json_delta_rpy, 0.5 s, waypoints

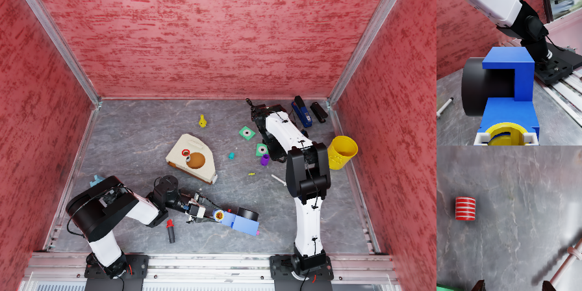R 383 -275 84, -8 -44 -89, -98 -12 14, 36. L 145 -30 118, -28 -95 -10, -89 30 -34, 36. Camera -83 -38 924, 52 1 -85, 1 -100 -1

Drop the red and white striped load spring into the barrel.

{"right": {"position": {"x": 40.5, "y": -14.1, "z": -17.3}, "rotation": {"roll": -2.8, "pitch": -8.3, "yaw": -2.1}}, "left": {"position": {"x": 4.1, "y": -5.1, "z": 4.2}, "rotation": {"roll": 0.7, "pitch": 4.3, "yaw": 1.4}, "grip": 0.00}}
